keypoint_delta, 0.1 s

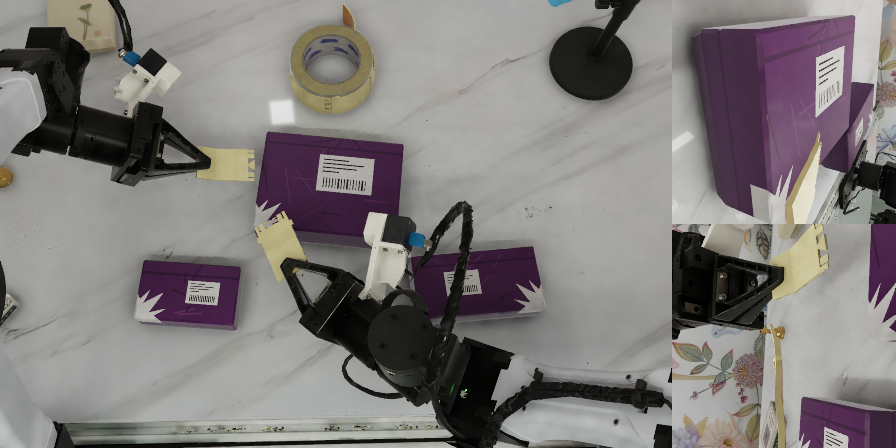R -44 719 218, -72 24 65, 35 94 4, 2. L -157 745 356, 87 49 -4, 48 -87 -11, 1. Camera 851, 0 94 35, 100 0 0

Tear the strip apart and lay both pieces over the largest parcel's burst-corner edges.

R464508506545486541536480536 L500506493499498496504491492
